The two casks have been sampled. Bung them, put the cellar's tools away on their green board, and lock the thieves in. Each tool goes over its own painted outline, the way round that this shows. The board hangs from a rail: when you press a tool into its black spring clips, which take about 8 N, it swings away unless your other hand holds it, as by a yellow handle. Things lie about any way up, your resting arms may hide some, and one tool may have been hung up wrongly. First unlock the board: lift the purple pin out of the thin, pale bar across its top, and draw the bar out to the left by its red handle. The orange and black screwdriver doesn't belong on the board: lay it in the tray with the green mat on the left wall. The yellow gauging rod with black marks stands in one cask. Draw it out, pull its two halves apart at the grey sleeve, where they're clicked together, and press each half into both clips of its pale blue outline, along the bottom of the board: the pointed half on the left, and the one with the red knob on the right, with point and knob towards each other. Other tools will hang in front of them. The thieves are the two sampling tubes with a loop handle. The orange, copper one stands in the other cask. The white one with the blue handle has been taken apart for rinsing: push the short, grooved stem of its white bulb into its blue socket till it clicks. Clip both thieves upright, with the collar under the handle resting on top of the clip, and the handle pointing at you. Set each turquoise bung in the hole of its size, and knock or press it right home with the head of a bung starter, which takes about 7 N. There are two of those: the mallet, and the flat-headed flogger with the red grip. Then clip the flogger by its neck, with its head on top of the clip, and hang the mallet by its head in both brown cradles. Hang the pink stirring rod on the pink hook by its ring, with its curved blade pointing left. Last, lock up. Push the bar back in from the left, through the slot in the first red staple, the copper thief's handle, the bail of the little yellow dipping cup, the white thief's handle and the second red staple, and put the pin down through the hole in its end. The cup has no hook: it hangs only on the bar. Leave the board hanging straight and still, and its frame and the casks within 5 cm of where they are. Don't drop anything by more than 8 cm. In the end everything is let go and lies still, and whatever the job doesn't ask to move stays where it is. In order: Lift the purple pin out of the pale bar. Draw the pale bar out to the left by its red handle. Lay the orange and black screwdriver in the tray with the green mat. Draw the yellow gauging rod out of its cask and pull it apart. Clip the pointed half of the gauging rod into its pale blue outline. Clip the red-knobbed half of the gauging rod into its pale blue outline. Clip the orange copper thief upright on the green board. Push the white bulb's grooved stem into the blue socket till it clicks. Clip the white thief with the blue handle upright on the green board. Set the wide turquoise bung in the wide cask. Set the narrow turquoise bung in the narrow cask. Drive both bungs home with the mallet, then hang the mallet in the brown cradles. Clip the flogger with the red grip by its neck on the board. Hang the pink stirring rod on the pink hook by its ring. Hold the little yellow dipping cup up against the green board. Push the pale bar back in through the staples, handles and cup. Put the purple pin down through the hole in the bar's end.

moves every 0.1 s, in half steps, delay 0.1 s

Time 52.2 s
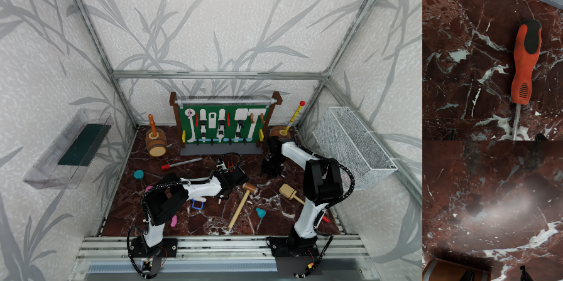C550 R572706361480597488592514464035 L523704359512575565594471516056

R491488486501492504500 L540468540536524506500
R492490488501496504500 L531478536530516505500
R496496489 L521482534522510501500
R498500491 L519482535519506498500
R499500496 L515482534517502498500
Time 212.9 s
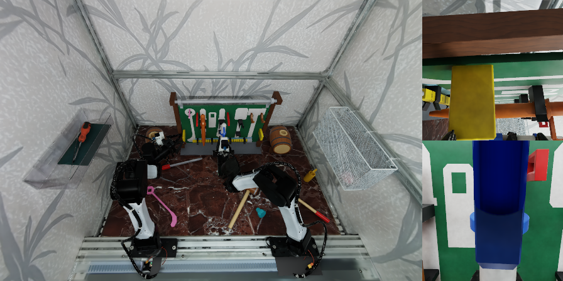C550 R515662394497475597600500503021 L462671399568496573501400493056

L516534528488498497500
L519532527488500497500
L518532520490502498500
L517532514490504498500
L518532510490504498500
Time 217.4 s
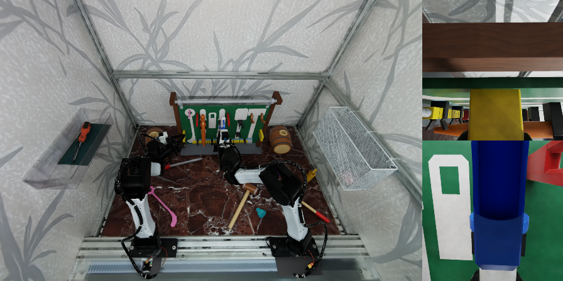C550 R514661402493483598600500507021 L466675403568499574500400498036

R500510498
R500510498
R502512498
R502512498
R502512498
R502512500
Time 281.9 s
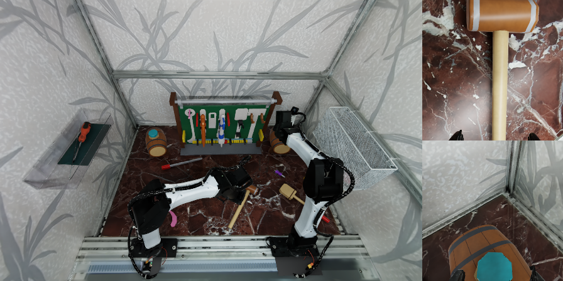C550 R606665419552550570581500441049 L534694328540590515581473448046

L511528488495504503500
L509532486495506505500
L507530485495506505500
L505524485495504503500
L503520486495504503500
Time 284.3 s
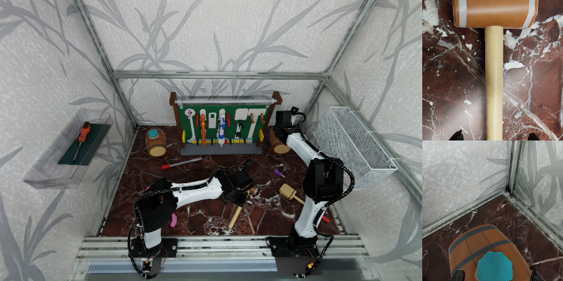C550 R606665419551550570581500441049 L535699327539591512580473447046

L523552505
L531546509500500498500
L531528509
L530520511504500493494
L528514513504498493494
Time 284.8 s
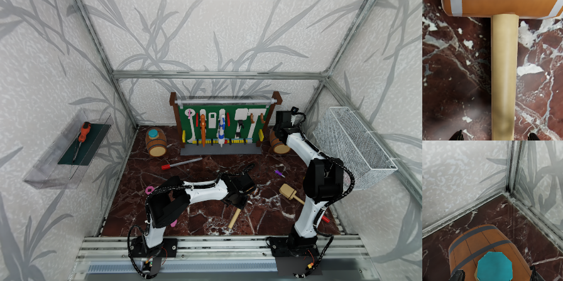C550 R606665419551550570581500441049 L537710326534593509581475447045

L526512512504498493500
L524510510504498493500
L523502509504498493500
L522502511504498493500
L520504511502498492500
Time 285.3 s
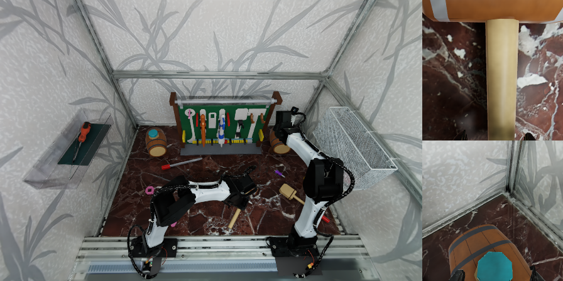C550 R606665419551550570581500441049 L539713327535593509581475447040

L522508511502498492500
L520506511504498493500
L518502510504498493493
L517500508503498495493
L513498507
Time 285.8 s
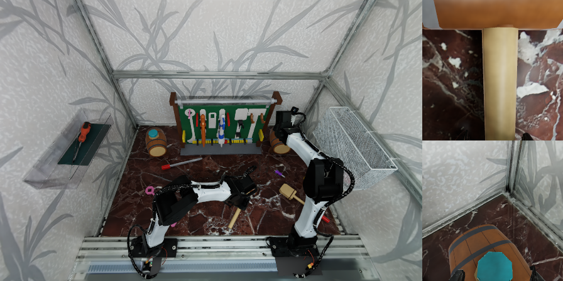C550 R606665419551550570581500441049 L540715327536593510581474447036

L513498507
L511498507
L511498507
L511498505501498496466
L509498504501498496466
L507498504500498498482
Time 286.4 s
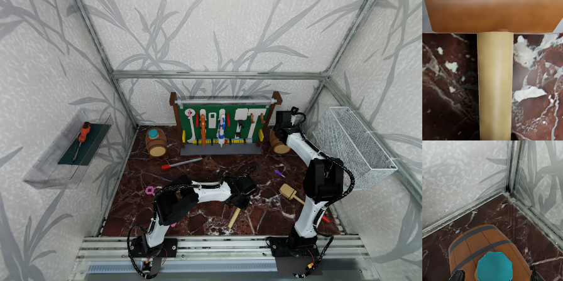C550 R606665419551550570581500441049 L541715328537592510580474446019

L505496503500498498482
L505496503500498498482
L503496503
L503496503
L503498503
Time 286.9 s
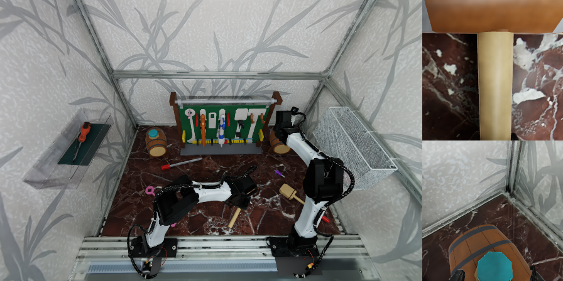C550 R606665419551550570581500441049 L542715328537592510580474447019

L503496503
L502496502
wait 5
L505458503503500495490
L511418507504500491490
L505400507510496494490
L496388507515490497490
L460402512523484507490
L430422517527478518490
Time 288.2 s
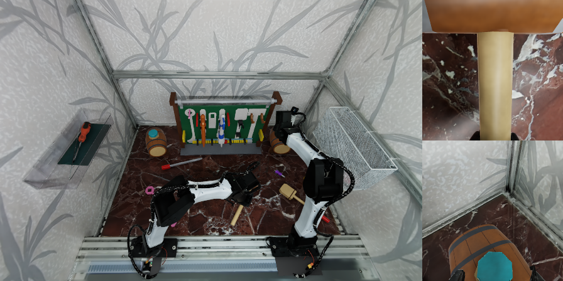C550 R606665419551550570581500441049 L543705329538591516582475448019

L429448517522480519490
L415464524523480524490
L404472527522482528490
L392472531522482530490
L390462532522482530490
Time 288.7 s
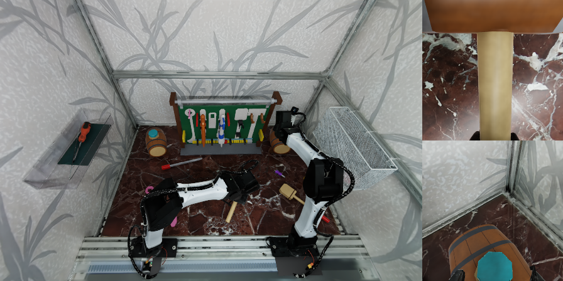C550 R606665419551550570581500441049 L533700332526592529588490454019

L387454538524482528490
L382450541524484528490
L405460530519488523490
L405460528517490524490
L402460525518492529490
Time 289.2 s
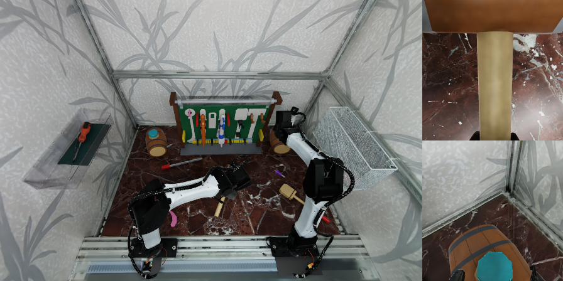C550 R606665419551550570581500441049 L519694338512591540592504462019

L387456528519490533490
L405462521516492528490
L402458523516492528490
L399456522516494530490
L386450525517492533490
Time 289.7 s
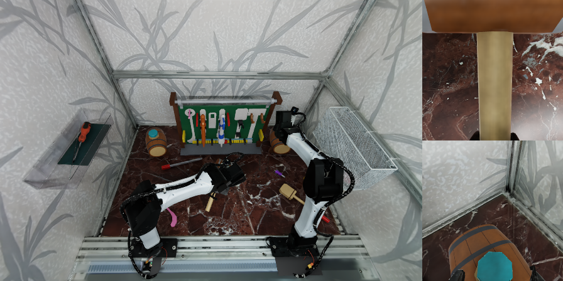C550 R606665419551550570581500441049 L506688344498588547593519468019

L401454519514494528490
L386442523517492535490
L369432528519490541490
L350412538522488548490
L381424528518490539490
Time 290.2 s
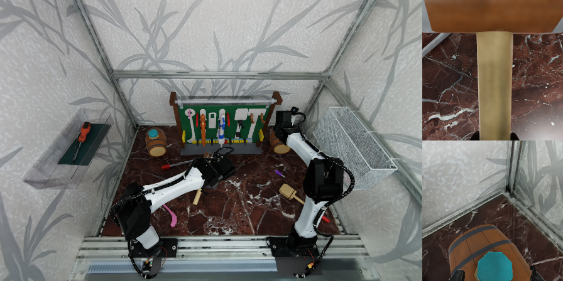C550 R606665419551550570581500441049 L492681349485584552591532475019

L382414531519492541490
L393422529515492540490
L384422531515492542490
L385422529513490542490
L413436515510494535490
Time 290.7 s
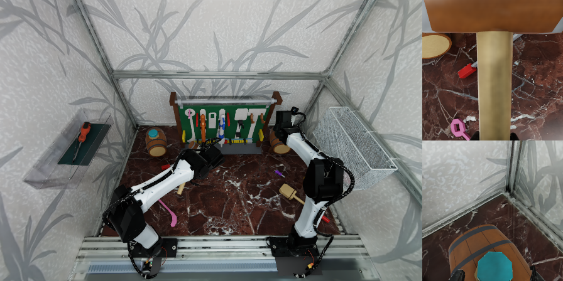C550 R606665419551550570581500441049 L474671356467575556585550483019

L414442519508494537490
L410448527505494540490
L400448535504492544490
L399442539504492544490
L403442539504494544490
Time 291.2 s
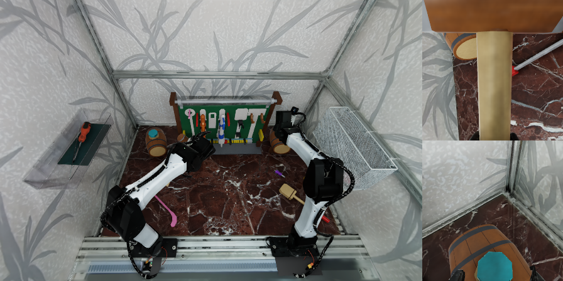C550 R606665419551550570581500441049 L458664363451567556575565488019

L406442542505492542490
L429452531505494534490
L431452534505494534490
L428452537505494534490
L414446544506490536490
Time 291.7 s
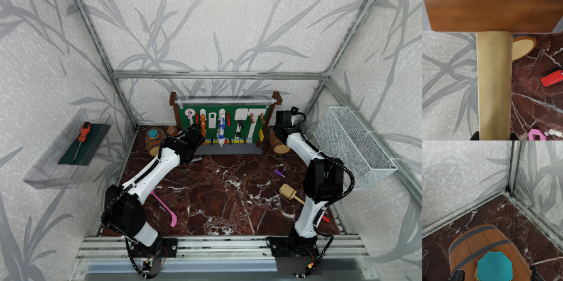C550 R606665419551550570581500441049 L447659370441559554565575489019

L431452534505492530490
L434452536505492532490
L431452540505492532490
L417450549507488534490
L432454536506490528490
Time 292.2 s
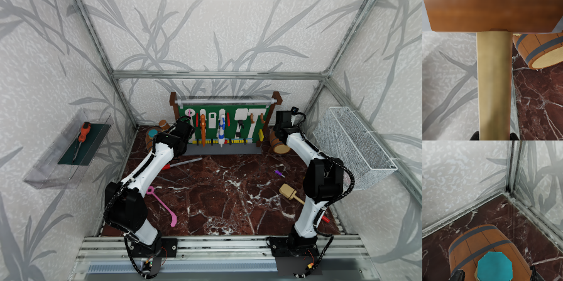C550 R606665419551550570581500441049 L433655378430550551554584491019

L434454536505490530490
L431454542507488532490
L421456548507486532490
L418468545504482536490
L427476541502482535490
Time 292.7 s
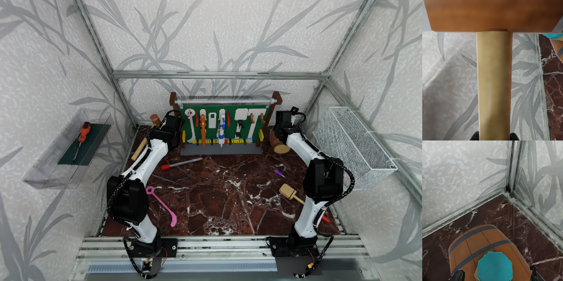C550 R606665419551550570581500441049 L421653387421540547541591491019

L449476527504486530490
L464492514505486524490
L473502502506486520490
L477512495506486518490
L477518493503488515490
